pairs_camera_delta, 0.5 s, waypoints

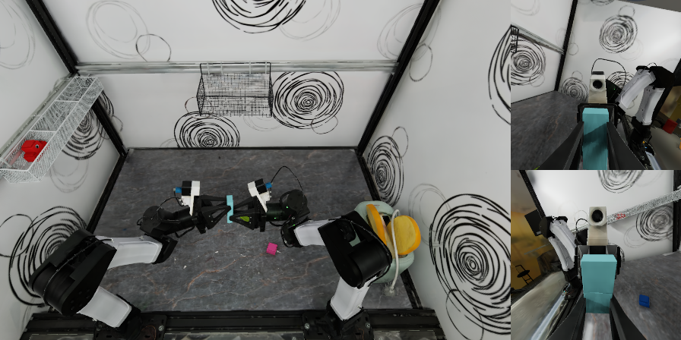R -65 130 739, -99 2 -15, -14 -53 84, 30. L -83 100 717, 95 -32 -3, 16 54 -83, 31. Camera 881, 1 -64 -77

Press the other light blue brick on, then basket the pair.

R: position x=+1 y=-2 z=-2 rotation rx=+0.9 ry=-0.2 rz=+0.7 grip=-30 | L: position x=+1 y=+0 z=+0 rotation rx=-0.4 ry=-0.3 rz=+1.0 grip=-31
